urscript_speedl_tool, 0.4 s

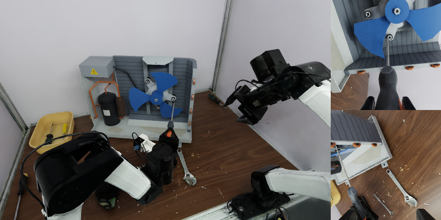R 233 378 500, -34 80 50, 68 57 -46, 61. L 15 481 496, 14 2 99, 13 -99 0, 31. Camera 657, 0 59 80, 100 0 0

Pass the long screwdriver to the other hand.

speedl(in_tool([0.000, 0.000, 0.000, 0.00, 0.00, 0.00]), a=5) # right
rq_move(86) # right
speedl(in_tool([0.000, 0.001, 0.003, 0.05, -0.01, 1.93]), a=5) # left
rq_move(255) # left
